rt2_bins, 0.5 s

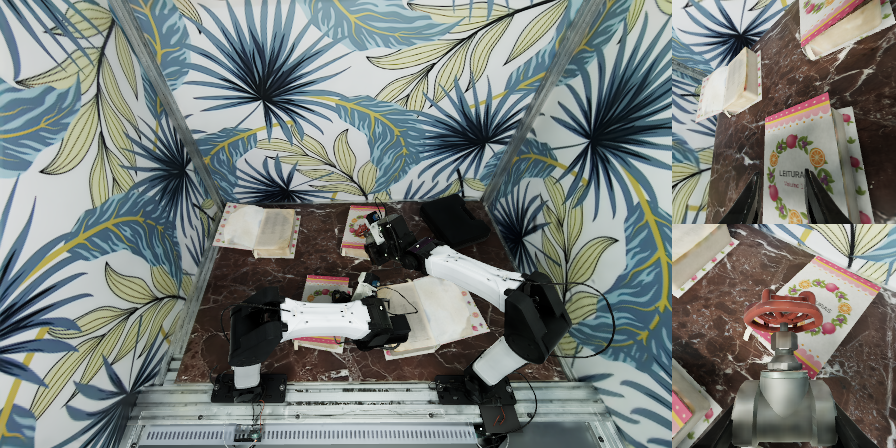R 371 -57 159, 63 31 -72, 50 -86 6, 58. L 204 54 151, 78 33 -53, -12 -75 -65, 33. Camera -140 45 879, 64 3 -77, 1 -100 -3

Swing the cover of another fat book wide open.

0 128 128 128 128 128 128 208 113 119 101 125 126 127 167
